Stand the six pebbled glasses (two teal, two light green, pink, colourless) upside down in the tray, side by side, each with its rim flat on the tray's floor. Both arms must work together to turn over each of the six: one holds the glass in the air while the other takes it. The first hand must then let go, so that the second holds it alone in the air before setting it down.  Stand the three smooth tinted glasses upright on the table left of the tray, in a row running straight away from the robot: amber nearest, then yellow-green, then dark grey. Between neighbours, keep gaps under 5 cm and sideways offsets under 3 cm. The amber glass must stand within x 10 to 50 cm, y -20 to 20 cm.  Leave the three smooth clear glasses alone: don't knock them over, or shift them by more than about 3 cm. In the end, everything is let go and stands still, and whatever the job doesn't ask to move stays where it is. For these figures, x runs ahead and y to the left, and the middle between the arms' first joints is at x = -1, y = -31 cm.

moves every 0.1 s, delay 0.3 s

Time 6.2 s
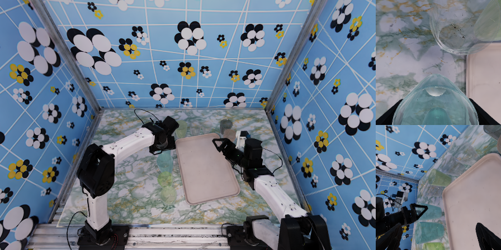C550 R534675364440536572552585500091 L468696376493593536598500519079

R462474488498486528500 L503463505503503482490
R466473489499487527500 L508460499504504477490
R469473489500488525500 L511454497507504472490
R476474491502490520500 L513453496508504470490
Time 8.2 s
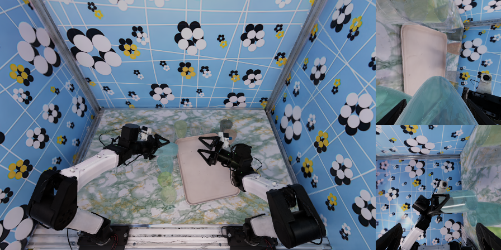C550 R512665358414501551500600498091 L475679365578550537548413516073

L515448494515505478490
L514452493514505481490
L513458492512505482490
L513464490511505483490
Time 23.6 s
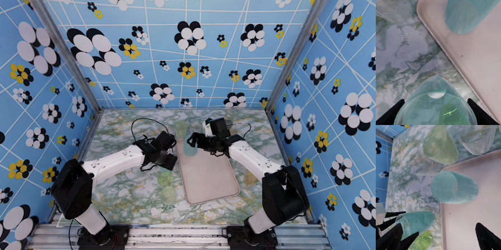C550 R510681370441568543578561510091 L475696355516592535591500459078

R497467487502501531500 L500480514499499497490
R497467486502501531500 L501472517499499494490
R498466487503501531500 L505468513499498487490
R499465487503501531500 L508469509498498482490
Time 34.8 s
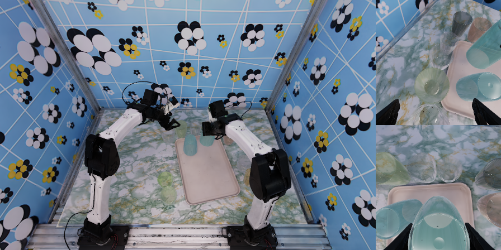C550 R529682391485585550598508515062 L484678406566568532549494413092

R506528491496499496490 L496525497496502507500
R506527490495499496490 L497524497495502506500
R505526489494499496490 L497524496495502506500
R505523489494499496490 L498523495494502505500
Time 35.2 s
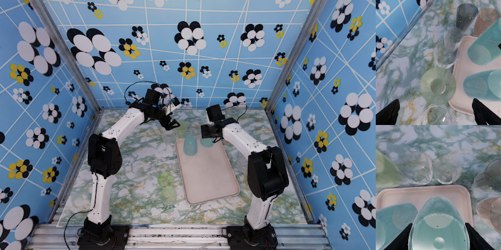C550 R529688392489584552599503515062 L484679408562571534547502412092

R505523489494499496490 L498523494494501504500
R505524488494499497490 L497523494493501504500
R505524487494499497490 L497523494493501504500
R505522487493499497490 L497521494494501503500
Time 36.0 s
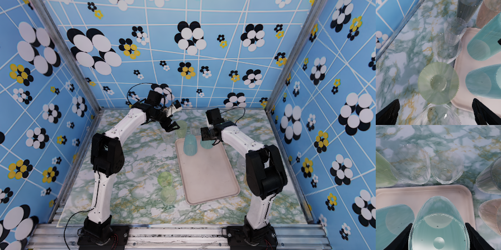C550 R529693393490584553599502516062 L483684408559575531546501411092

R504514488494499497490 L500502498
R503510491495499498490 L500502498
R502507493496500498490
R502505494497500499490
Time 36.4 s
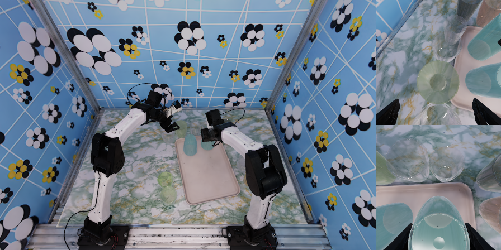C550 R530695392491585552599501516062 L483685408558575531546501411092

R502504494 L500496501
R502504495 L500496501
R502504495 L500496501
R502504495 L500496501
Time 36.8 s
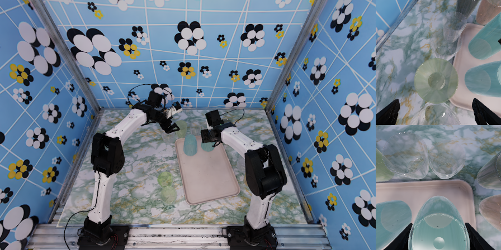C550 R530695391491586550599501516062 L483686407558576530545500411092

R502504495 L500496501
R502504495 L500496501
R502504495 L500496501
R502504495 L500496501
R501504495 L500496501
R502504495 L500497501
R502504495 L500497500
R502504496 L500497500
R501504496 L500497500
R501503497 L500497500
R501503497 L500497500
R502504497 L500497500
R502503497498500499531 L502500501
R501503497498500499531 L505503502
R501503497498500499527 L511510505
R497492511505500502500 L516517508
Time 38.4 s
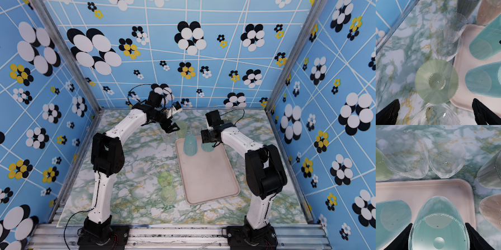C550 R530696391491586550599500516063 L483686407558576530546501411092

R494482517508500503500 L521525512
R494478516509500503500 L523534515
R494468512508500504500 L522541516
R495458509508500505500 L519542515497500501500
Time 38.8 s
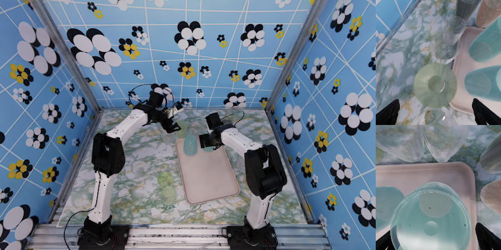C550 R532700385494591542599499516091 L486686407559575531545502411092

R495448506508501509500 L515534513
R495441503508501513500 L511525511
R492442501507502519500 L506519507
R492446501506503523500 L504517506
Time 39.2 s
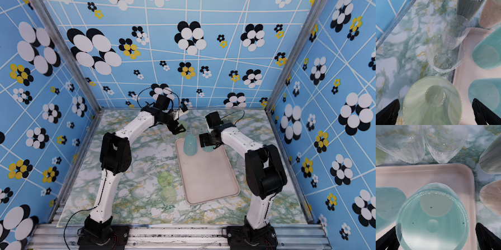C550 R532697385494591542599499516091 L492693410559575530545501411092

R491452500504503527500 L504517506
R489454500503503529500 L503518505
R487454499504503530500 L503519505498500501496
R485454498504502531500 L503519504
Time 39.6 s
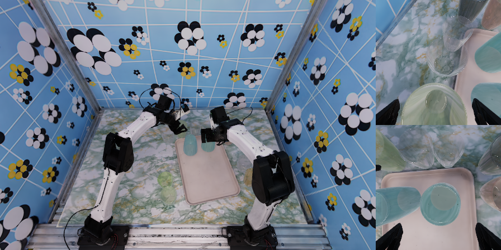C550 R531687383482588543598513514091 L493694412559575531545501411092

R483457495505502531500 L502518502498500501495
R482462493504502532500 L501512500
R480467491505502532500 L501503500500500500460
R478468491506502532500 L501500500500500500460
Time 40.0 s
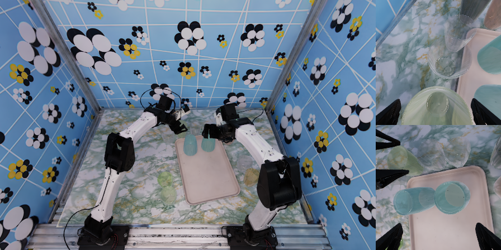C550 R529679381462583542592538509091 L494697413559575530545501411088

R477467491507502532500 L500499500500500500460
R477465492508502532500 L500497500500500500460
R478463493509502533500 L502490500500500500460
R479463493510502533500 L503483500
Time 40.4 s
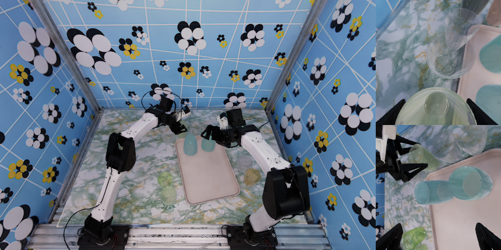C550 R526677375444573540580561501091 L494699413558575530545500411075

R480461494510502532500 L502469496
R480459494511502531500 L500460490
R484459500512501525500 L498468489
R485459499512500523500 L494465484
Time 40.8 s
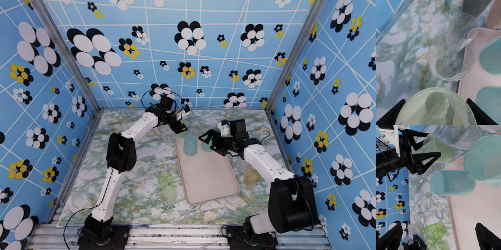C550 R521677368429557542561579495091 L495696413559575531545501411075

R485459499512500522500 L492457480
R485462494511500522500 L490447478
R484463492511500522500 L490431477503500498490
R485461492512500523500 L490421476505500497490
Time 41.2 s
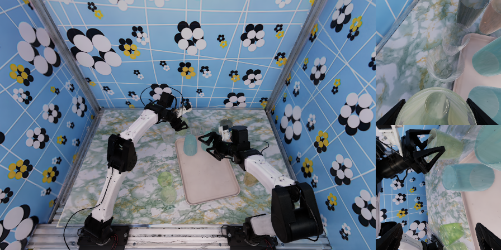C550 R518675366421541546542590491091 L495692412558576529545499411075

R486460492513500523500 L489421475505500497490
R486458491513500523500 L489428472502498495490
R486457490513501524500 L488436469499497494490
R488458492513501521500 L489451468495495489490
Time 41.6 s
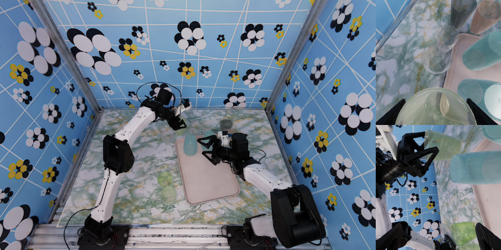C550 R514675362417529548526596488091 L493681407557577528545499411075

R492461495513501517500 L491465467491493485490
R496464501513502512500 L494477469489491481490
R498468502513502509500 L498478477490490477490
R498473502511501506500 L499476482492489475490
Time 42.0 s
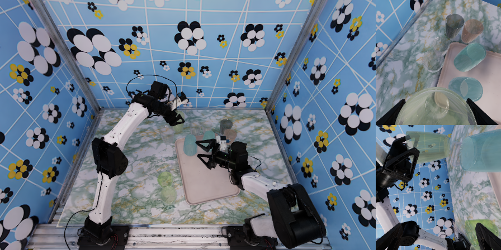C550 R511673358414514548509599487091 L490667400560575530549495413075

R499478501510501505500 L499472485493488473490
R499480501510500504500 L500469485494488472490
R499480501510500503500 L501467485494488472490
R499482501509500503500 L501467485495488472490
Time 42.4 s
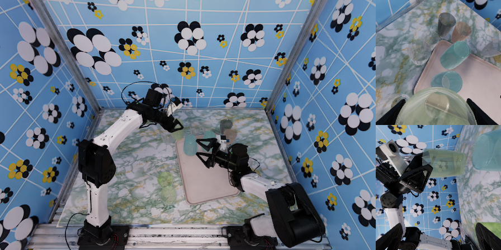C550 R510669358414507550503599490091 L489670391567570526557475422075

R499485500508500502500 L500468485494488472490
R499488500506500502500 L499469485494489472490
R500492500504500501500 L498469485494489472490
R500496501 L498469485495489472490
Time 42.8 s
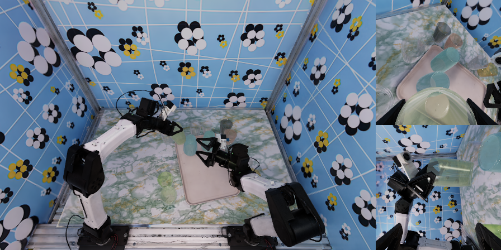C550 R510667358413504550501600494091 L488670385575559529561454435075

L498469485495488473490
L498468485495488473490
L498468485495489473490
L498469484495488473490
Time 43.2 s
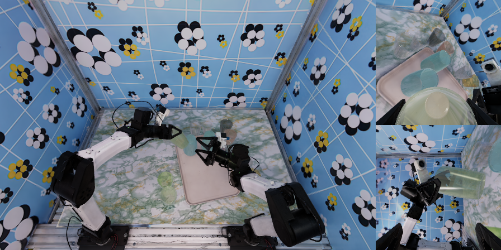C550 R510664358413500550499600499091 L487670380582546534558434451076

L497471484495488473490
L498471484495487474490
L496471485496487474490
L495470486496486474490
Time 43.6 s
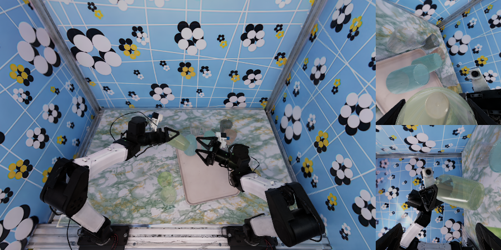C550 R510664358413500550499600499091 L486670375585534541548418468076

L493471486496485474490
L493471487496486475490
L493470490498487477490
L492471492499488479490
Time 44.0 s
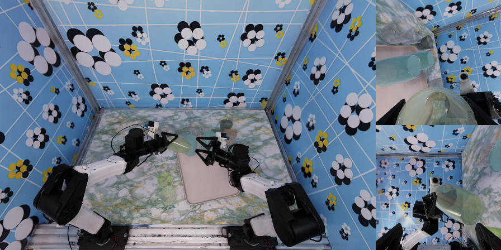C550 R510664358413500550499600499091 L486670369584522549533407485076

L492472496502491484490
L492474495502492485490
L492475494502492486490
L493478491501492486490
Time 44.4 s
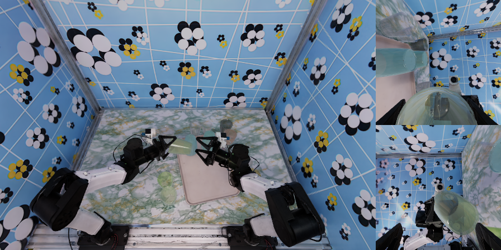C550 R510664358413500550499600499091 L485669365581514557519402497076

L493479491502493487490
L492479494502493488490
L492479496504494491490
L493478497505496493490
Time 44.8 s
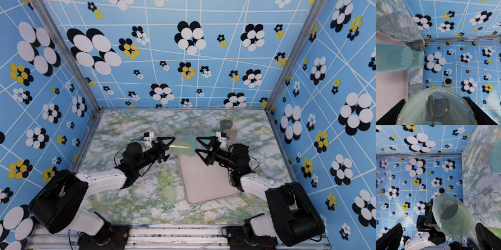C550 R510664358413500550499600499091 L485668363579509561509400503076

L493479497506497494490
L494480497506498495490
L494482497506499496490
L496484497505499497490
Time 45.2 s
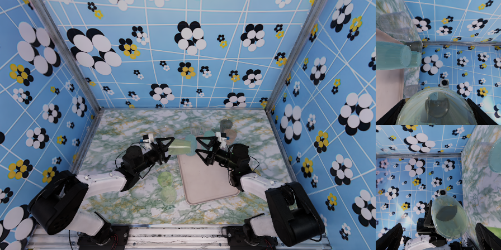C550 R510664358413500550499600498091 L485668363577507564504400505076

L497489499504499498490
L499497499
hold
L500503500
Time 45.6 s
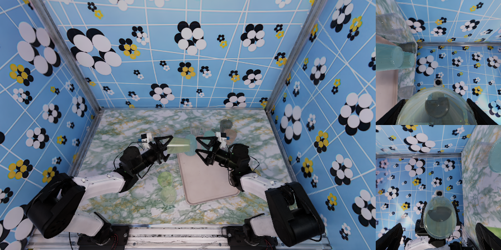C550 R510664358413500550499600498091 L483663362576501565501400501076

L500503501
L500502501
L500502501
L501502500
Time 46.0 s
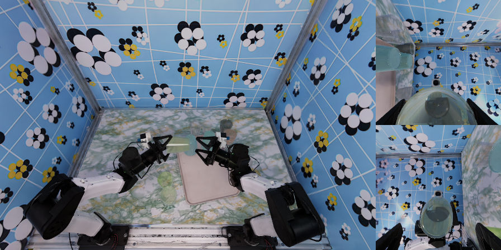C550 R510664358413500550499600498091 L483662362576500566500400500076

L501502500
L501502500
L500502500
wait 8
R496499500
R491498500
R481497500
R472497500
R469499500
R471500502
R479502503499503499500
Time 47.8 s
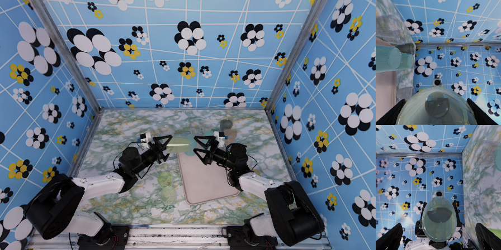C550 R506663358413500549499600499091 L483663362576500566500400500076

R485501503499503499500
R493501503499503499485
R497501501500502500485
R499502500500501500491
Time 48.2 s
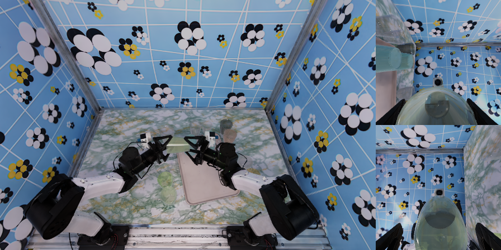C550 R497663358413500549500600499091 L483663362576500566500400500076

R499501499
R498501498
R498500498
R498500498500499500460
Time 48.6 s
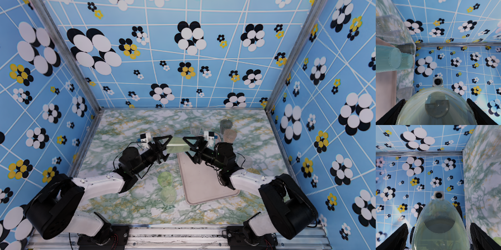C550 R496663359414501551500600498077 L483663362576500566500400500076

R499500498500499500460
R499499499500500500460
R499499499500500500460
R500499499500500500460
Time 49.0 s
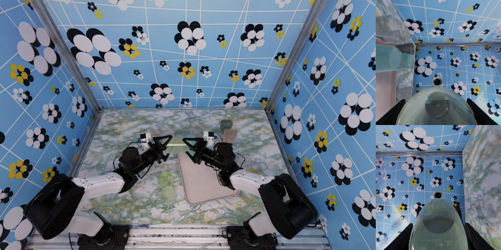C550 R496664359414501551501600498062 L483663362576500566500400500076

L500501500500500500517
L501501500500500500517
L500501500500500500516
L500500501
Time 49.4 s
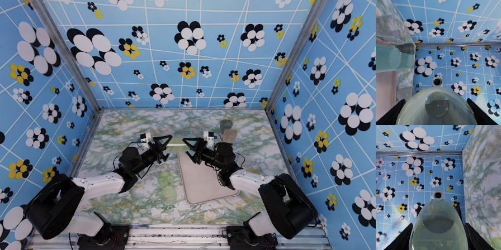C550 R496664359414501551501600498062 L483663362575500566500400500076

R501498500
R501498500
R503498500 L496500500
R505498500 L491500500
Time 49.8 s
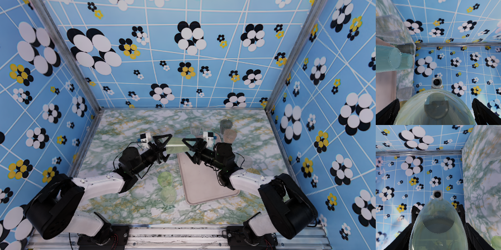C550 R495664358414502550501600497062 L483663362575500566500400500091

R510498500 L481501499500501501500
R515499500501499499490 L471500498
R522502500501499494490 L471498491500502505500
R525503500502498489490 L476501484499504509500
R525507498501497482490 L489507476497506516500
R523512499501495477490 L497516473495507521500
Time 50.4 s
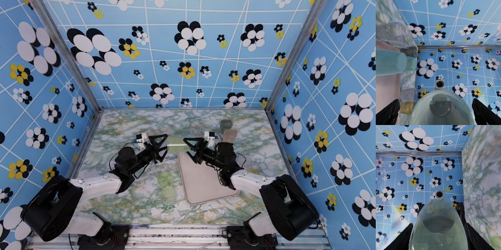C550 R498663359414502551502600498062 L477664363574501567501400501091

R522513500500495474490 L503525471493506526500
R523516500500494472490 L505528471492506528500
R524520498498494471490 L506525471492505529500
R525522496498494471490 L502520474493503529500
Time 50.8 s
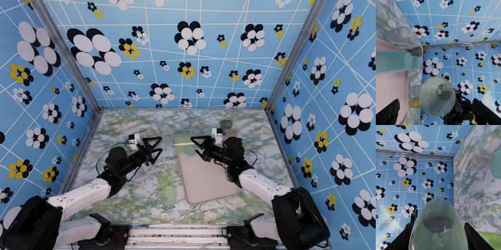C550 R506663361416513552517599502062 L472663357575510565514401500091

R525522495497494471490 L500519474494502529500
R526521494498495471490 L497520474494501530500
R527520496498496471490 L495520474494501530500
R528523497498496471490 L494519475495501530500
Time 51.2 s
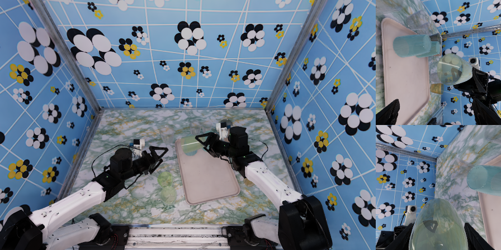C550 R513665363421535551543590505062 L476670347575533558538408503091

R527528498497497470490 L493517475495500530500
R525532498497497470490 L492517475495500530500
R522535497497498470490 L491519476495500530500
R520534498498498471490 L489520476495499531500
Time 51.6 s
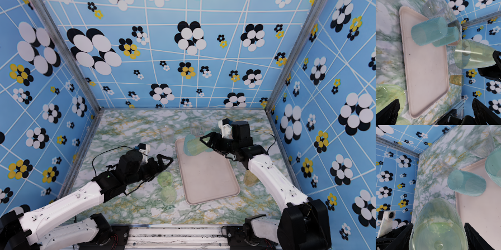C550 R520667363431553549565575510062 L478675338566554552561421505091

R518533499498498471490 L489519476495499531500
R517531500499498471490 L489517476496499531500
R518529501499498471490 L487515477496498530500
R518529502500498471490 L485515476496498530500
